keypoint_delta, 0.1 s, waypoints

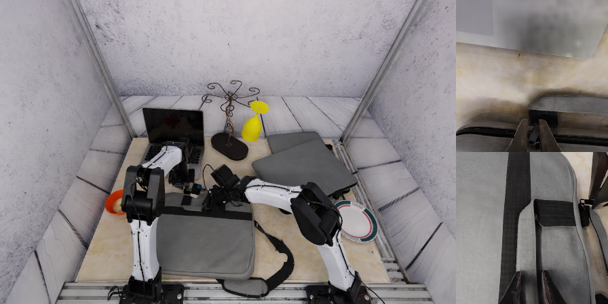R -85 809 427, -66 75 3, 9 4 100, 19. L -184 832 533, -1 100 0, 100 1 6, 10. Camera 876, 1 75 66, 100 -1 0

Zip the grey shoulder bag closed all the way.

R501498508503501499497499486 L502502501491500495511500496
